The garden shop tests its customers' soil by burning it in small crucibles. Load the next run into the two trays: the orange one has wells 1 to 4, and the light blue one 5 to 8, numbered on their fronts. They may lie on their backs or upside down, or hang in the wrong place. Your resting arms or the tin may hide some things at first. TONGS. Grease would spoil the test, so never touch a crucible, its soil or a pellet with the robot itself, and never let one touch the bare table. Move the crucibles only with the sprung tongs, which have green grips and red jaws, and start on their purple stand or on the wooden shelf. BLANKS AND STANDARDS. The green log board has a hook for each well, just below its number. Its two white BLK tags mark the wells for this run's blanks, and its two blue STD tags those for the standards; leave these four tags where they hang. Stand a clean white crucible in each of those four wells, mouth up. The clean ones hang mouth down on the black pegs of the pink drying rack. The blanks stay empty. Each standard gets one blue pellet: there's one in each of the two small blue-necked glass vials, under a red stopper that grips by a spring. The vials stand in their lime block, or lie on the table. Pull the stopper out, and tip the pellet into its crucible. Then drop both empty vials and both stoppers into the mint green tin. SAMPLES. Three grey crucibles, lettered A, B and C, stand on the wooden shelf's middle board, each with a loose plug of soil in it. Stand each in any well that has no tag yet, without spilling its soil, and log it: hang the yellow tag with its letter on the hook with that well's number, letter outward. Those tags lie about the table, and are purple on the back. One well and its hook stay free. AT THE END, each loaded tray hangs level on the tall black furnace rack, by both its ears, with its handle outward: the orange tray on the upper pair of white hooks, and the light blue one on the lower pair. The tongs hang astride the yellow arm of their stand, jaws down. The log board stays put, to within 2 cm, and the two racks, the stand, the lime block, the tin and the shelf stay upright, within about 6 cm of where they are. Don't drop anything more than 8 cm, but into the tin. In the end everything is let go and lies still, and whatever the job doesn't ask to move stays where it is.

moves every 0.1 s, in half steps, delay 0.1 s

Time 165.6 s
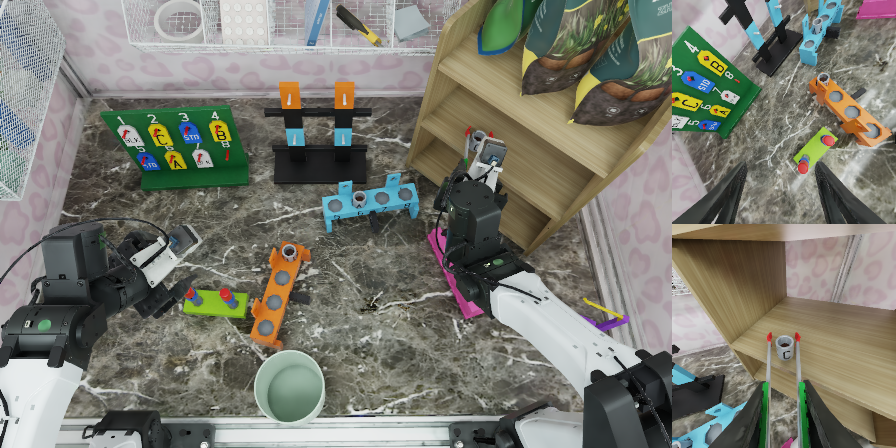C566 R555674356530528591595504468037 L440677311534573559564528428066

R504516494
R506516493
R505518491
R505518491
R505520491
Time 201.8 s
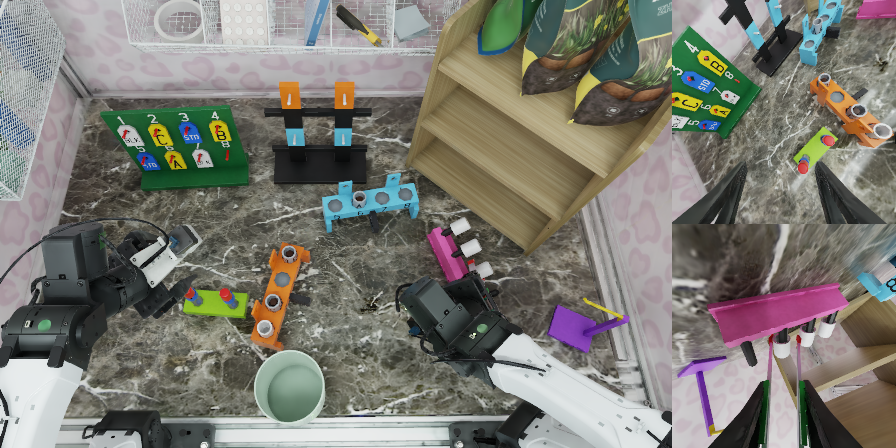C566 R567702306539560570446454570037 L440677311534573559564528428066

R507502495
R505500496
R505502496
hold
hold
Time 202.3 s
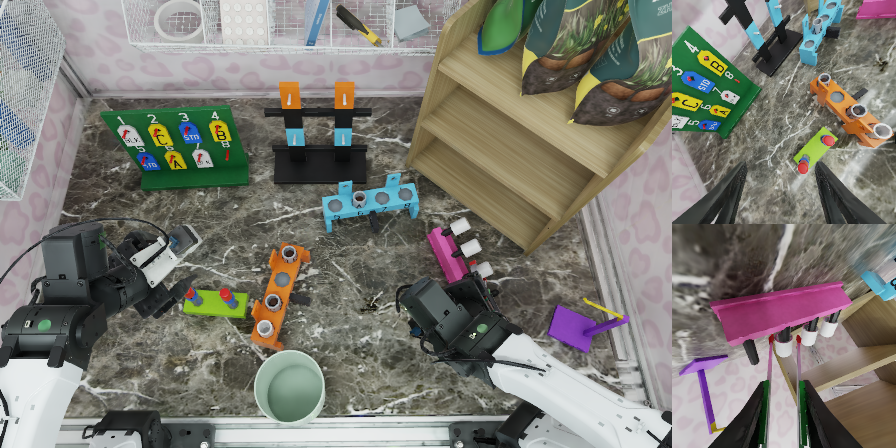C566 R568702306540560569446455571037 L440677311534573559564528428066

hold
R500500500500500500464
R500500500500500500464
R500500500500500500470
R500500500500500500470
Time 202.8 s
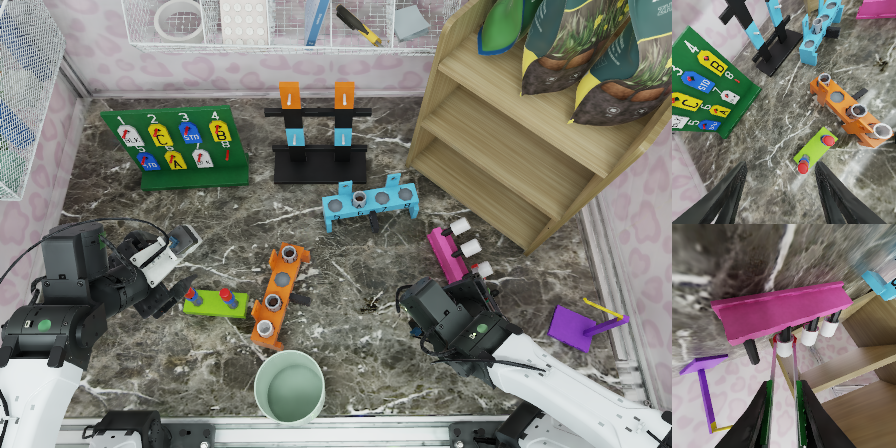C566 R568702306541560569445455571031 L440677311534573559564528428066

R500500500500500500470
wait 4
R498498501493494503490
R498498501483490507490
R500492504482490509490
R501486508481490512490
R503484514489490509490
R506482519494488507490
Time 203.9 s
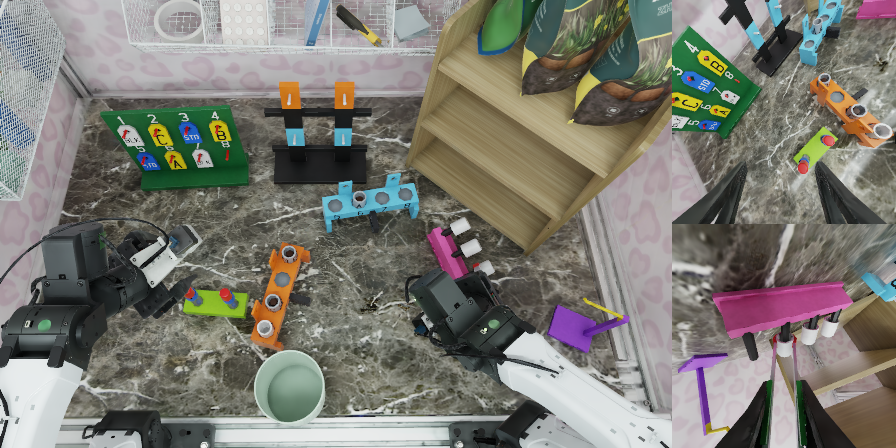C566 R569700306538564567445457572031 L440677311534573559564528428066

R517476525500488506490
R525466533505490507490
R527468528503494507490
R520476518500494504490
R510470504494494502490
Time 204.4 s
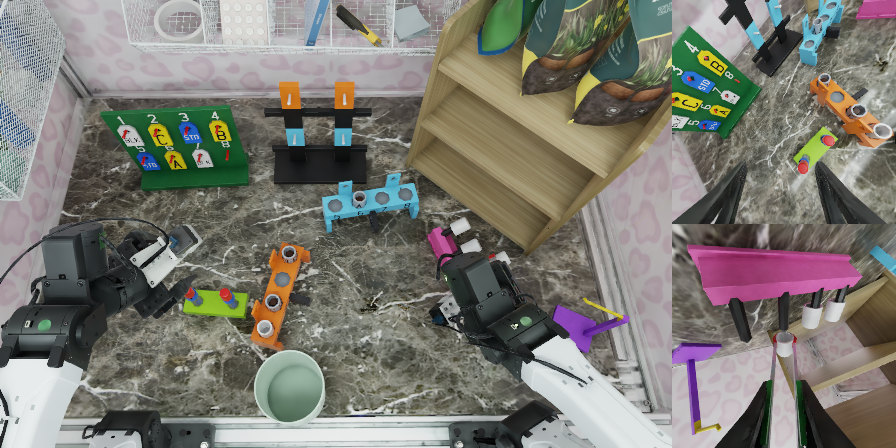C566 R576696309537565566446457572031 L440677311534573559564528428066

R506456493489494500490
R493428499495496509490
R484414502501498517490
R451430527512500540490
R423454545522500558490
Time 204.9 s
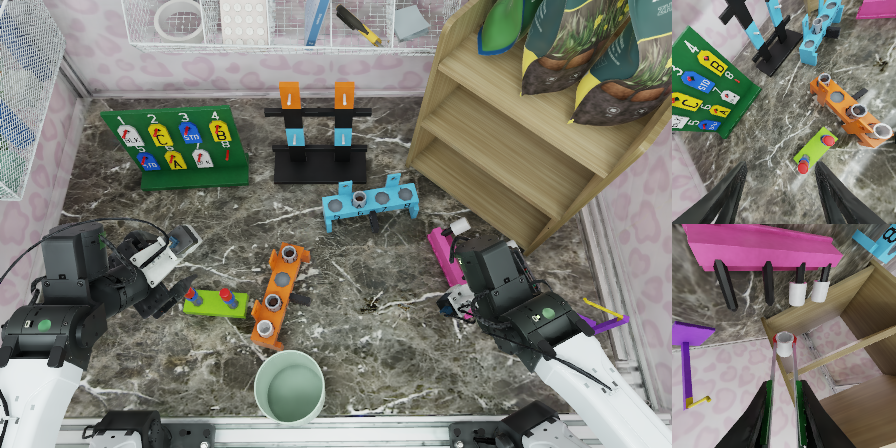C566 R576685311536566566446457572031 L440677311534573559564528428066

R395502554521500576490
R373532559520498589490
R352534561517496599490
R342532557516494606490
R337518550512494608490
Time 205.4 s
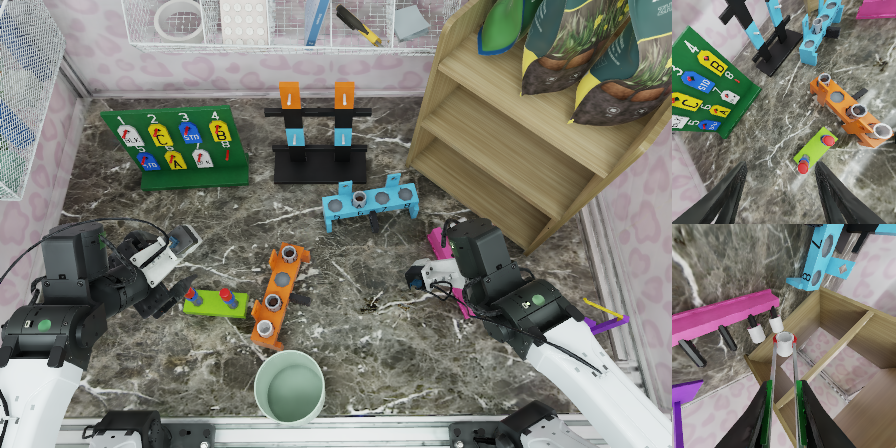C566 R558687319509569572472432568031 L440677311534573559564528428066

R336508544510492608490
R338498532504490609490
R341490524499486608490
R346480510494482606490
R348472500491480603490
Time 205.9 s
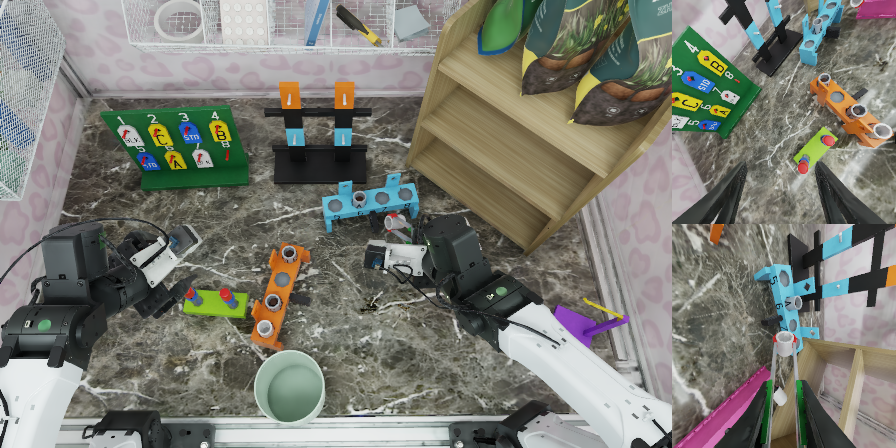C566 R531694325472563572513428568031 L440677311534573559564528428066

R353464485487476600490
R358460476482472598490
R370458463478468593490
R379454453477464590490
R392452443475460582490
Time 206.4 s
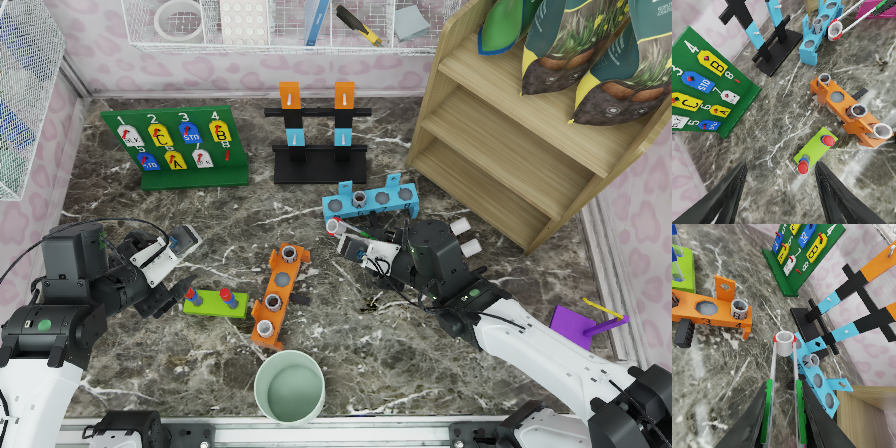C566 R507694321437549561539452578031 L440677311534573559564528428066

R402450435475458575490
R419452436477460564490
R434456434478462557490
R450460441482464546490
R458464446486468538490
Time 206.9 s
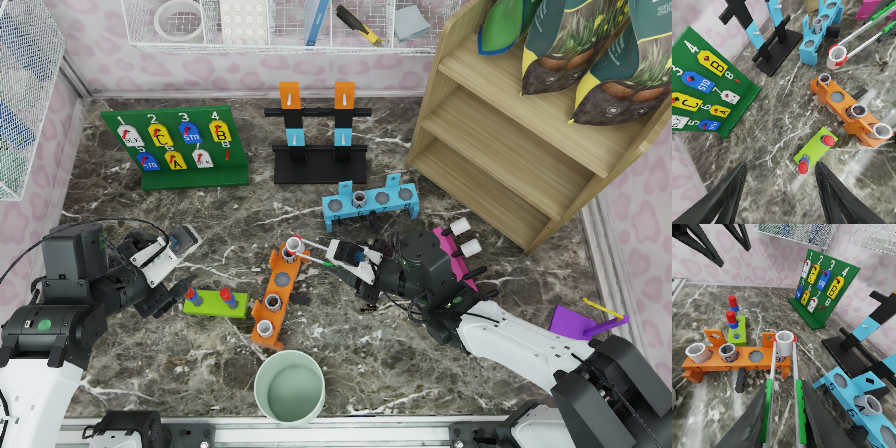C566 R493691312415532542538482591031 L440677311534573559564528428066

R468470453491472532490
R474476457495474526490
R481486465500478522490
R484492472503482518490
R489504479507486517490
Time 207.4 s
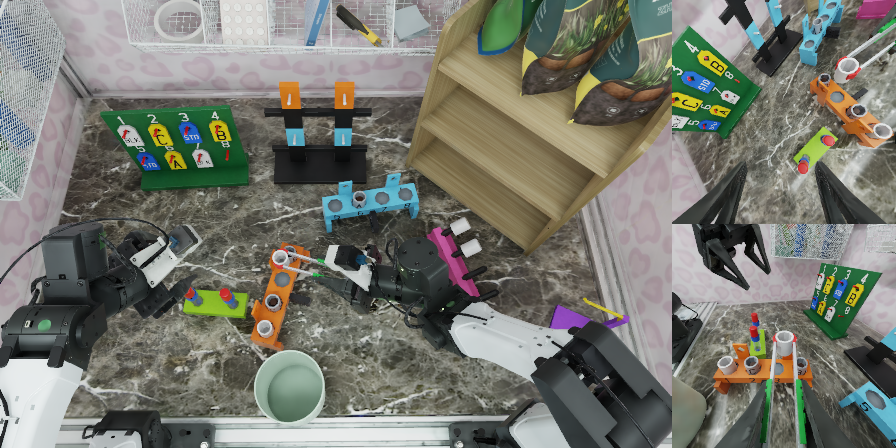C566 R489690306408525531531494595031 L440677311534573559564528428066

R491514482508488514490
R493526483509490511490
R494530485509490511490
R495532489505492507490
R495530493501494502490
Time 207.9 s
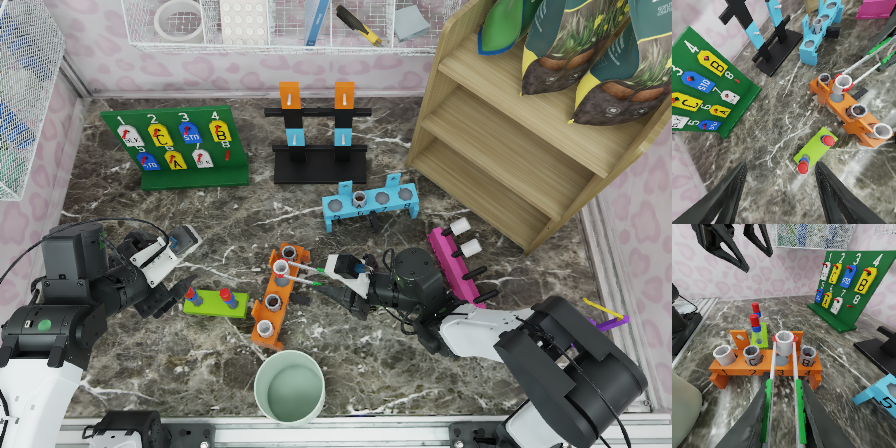C566 R488699305408525530530496595031 L440677311534573559564528428066

R496508495502494504490
R495494493505494507490
R496486495506494508490
R496484495508494508490
R495484493508494508490
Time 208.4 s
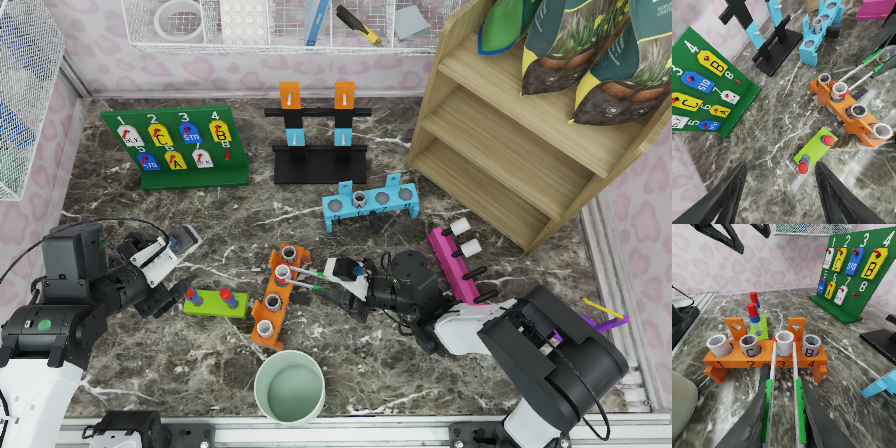C566 R488704305408527530530498595031 L440677311534573559564528428066

R495484493508494508490
R495486493505494507490
R497492493504494505490
R499496492
R500500494
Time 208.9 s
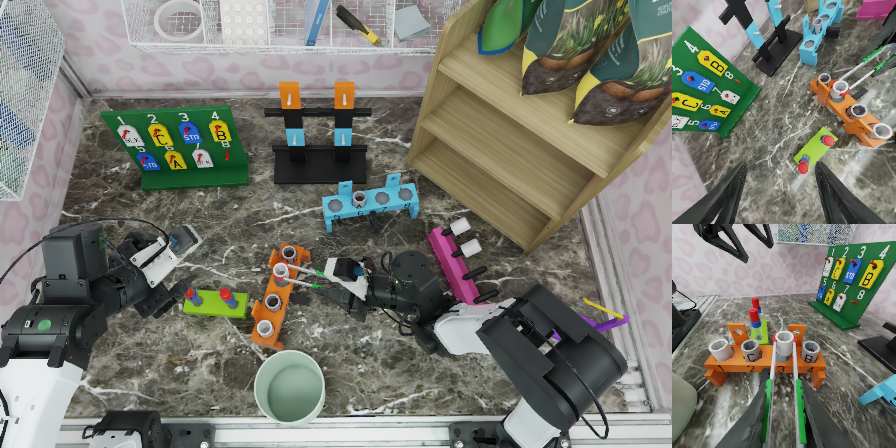C566 R488702305407524529529496596031 L440677311534573559564528428066

R500502496
hold
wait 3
R503506501
R503508501
R504512500
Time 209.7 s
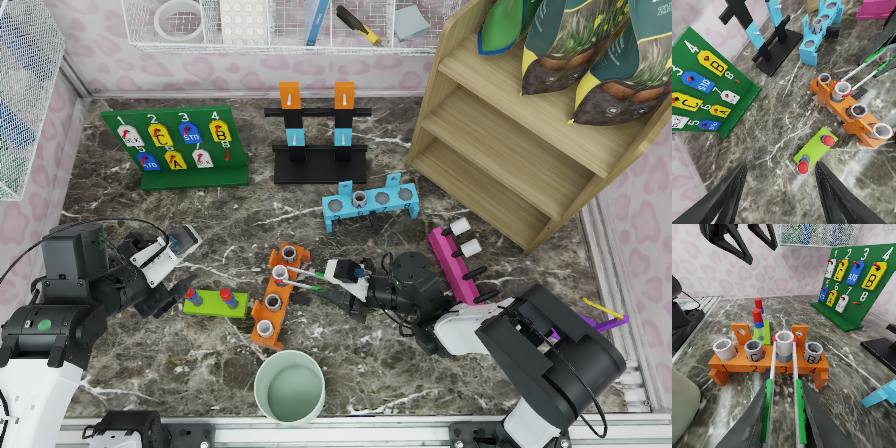C566 R488702304407523528528496596031 L440677311534573559564528428066

R504510500
R503508503
R502506506
R500508506
R500510504
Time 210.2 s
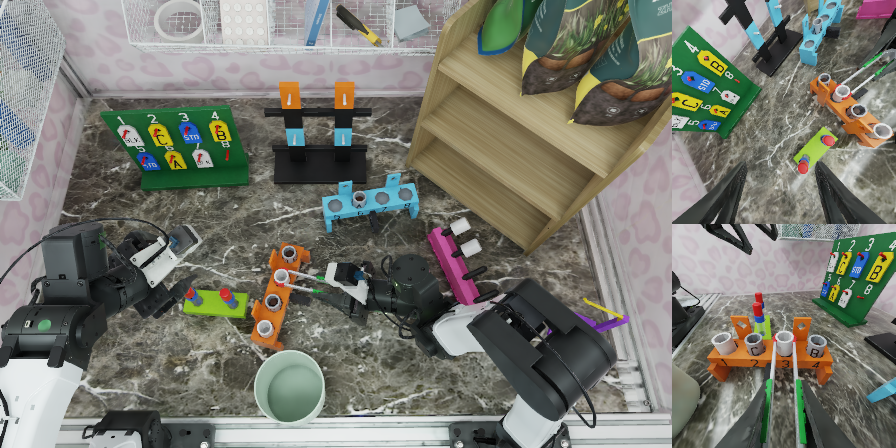C566 R488705304407524527527497596031 L440677311534573559564528428066

R501512502
R503510501
R503504501
hold
hold
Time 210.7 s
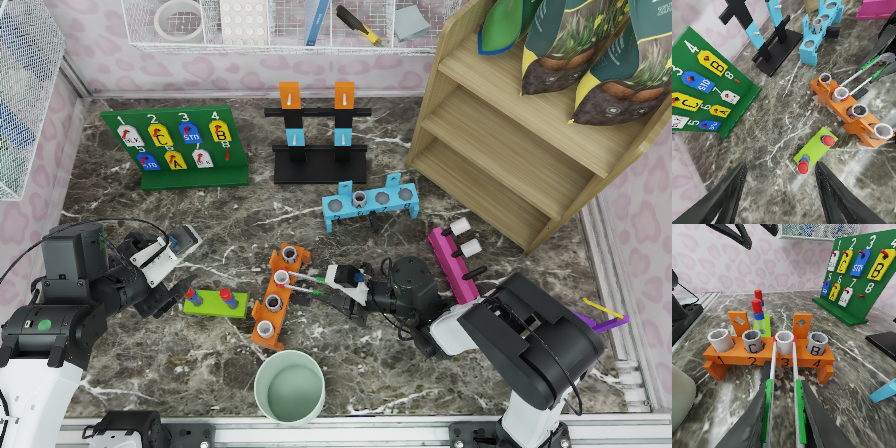C566 R488707304407524527527497596031 L440677311534573559564528428066

R502500504
R502500504
hold
R501500502500502500514
R501500502500500500505
hold
R501500502500500500495
